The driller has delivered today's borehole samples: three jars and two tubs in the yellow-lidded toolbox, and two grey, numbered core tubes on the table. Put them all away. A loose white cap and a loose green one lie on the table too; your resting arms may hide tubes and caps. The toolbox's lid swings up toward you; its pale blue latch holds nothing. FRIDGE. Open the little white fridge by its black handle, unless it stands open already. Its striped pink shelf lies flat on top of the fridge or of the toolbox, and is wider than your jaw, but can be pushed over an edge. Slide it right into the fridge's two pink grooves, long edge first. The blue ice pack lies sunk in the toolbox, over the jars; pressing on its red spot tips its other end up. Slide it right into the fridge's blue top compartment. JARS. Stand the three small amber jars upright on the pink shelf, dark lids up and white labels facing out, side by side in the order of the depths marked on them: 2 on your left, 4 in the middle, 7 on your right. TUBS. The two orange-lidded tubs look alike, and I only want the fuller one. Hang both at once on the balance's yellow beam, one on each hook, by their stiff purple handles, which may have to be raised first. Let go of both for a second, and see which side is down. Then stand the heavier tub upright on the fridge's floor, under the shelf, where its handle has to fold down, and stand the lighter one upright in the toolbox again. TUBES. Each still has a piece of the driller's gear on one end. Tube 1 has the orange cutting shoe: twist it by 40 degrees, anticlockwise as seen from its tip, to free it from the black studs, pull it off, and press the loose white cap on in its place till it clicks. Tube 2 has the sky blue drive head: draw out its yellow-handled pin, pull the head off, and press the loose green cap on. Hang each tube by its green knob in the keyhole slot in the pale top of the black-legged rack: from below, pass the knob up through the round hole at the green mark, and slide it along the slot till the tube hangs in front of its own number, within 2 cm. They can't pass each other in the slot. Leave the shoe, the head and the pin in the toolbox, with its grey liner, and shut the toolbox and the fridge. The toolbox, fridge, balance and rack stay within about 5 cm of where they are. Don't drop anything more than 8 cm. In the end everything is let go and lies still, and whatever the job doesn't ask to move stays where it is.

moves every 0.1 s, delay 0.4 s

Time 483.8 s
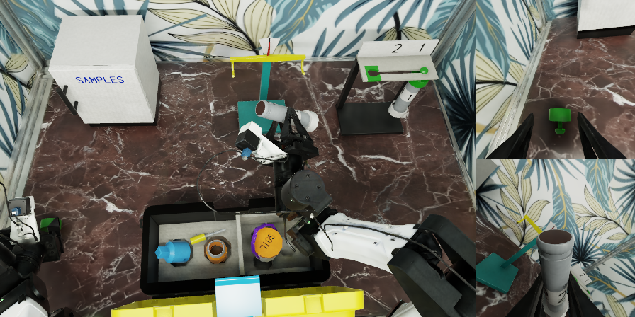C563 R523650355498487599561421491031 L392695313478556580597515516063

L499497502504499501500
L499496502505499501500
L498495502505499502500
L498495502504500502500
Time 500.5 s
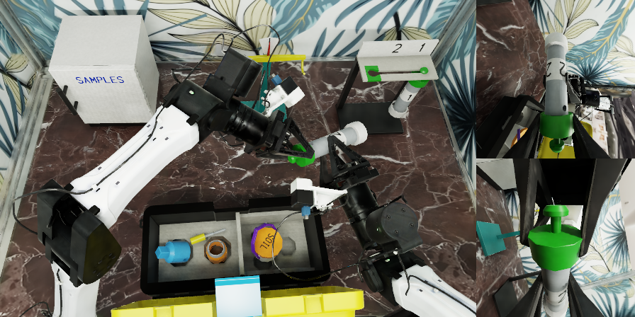C563 R541648337463485592521403493031 L531647328586542473534411468042

R504498502 L496498500
R505501503 L497500501
R505503503498503501490 L498502501
R505503503498503501490 L498502501
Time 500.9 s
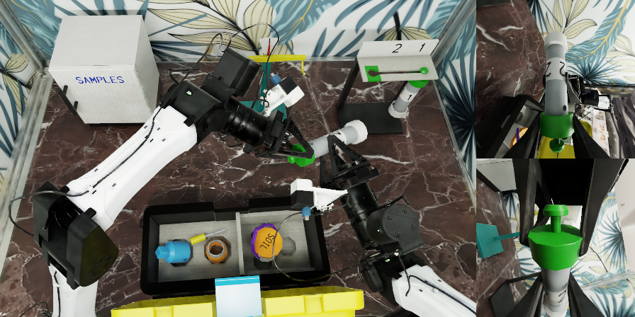C563 R541647337461483591522403491031 L531646327587542473533411467042

R505503503498503501490 L498501501
R505502503498503501490 L498501501
R504502503 L498501501
R503502502
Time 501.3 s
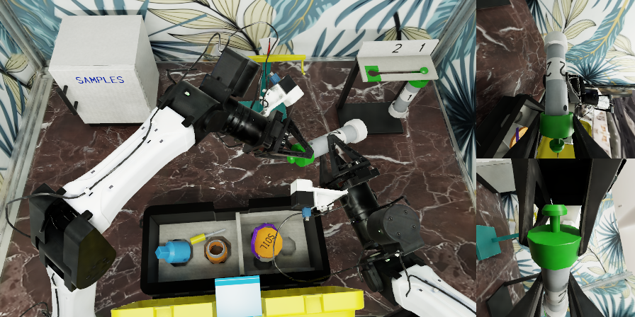C563 R540646336461481590522403490031 L531645327587542474533412467042

R503502502
R503502502
R503502501
R503501501
R503501501
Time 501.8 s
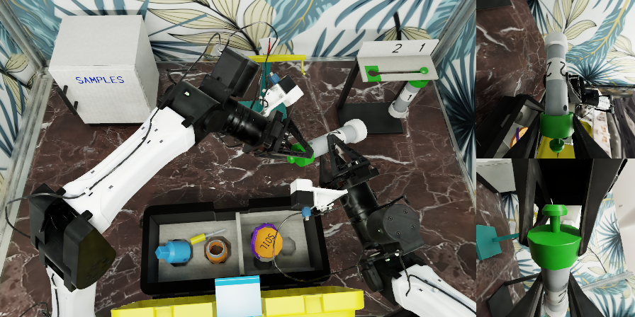C563 R540646336461482590522403490031 L531645327587543474534412467042

R503501501
R502501501
R502501501 L500500498
R502500501 L500500498
